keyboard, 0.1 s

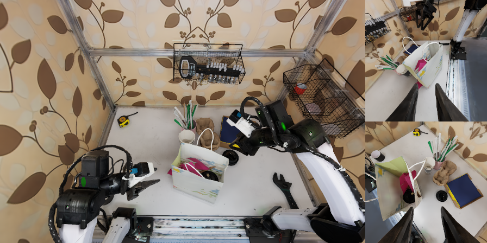R 197 546 350, -47 79 39, 65 0 76, 49. L -94 549 219, 83 43 36, 31 19 -93, 30. Camera 893, 0 77 63, 100 0 0

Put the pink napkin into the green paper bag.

R> d6 w6 e2
